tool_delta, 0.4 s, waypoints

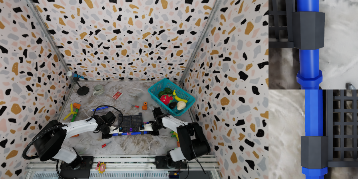R 112 870 309, -46 89 -5, -8 1 100, 16. L -164 868 289, 20 98 0, 8 -2 -100, 15. Camera 889, 1 76 64, 100 -1 0

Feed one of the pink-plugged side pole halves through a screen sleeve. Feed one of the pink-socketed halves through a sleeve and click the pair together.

R516501504500507499484 L516501499500502501485
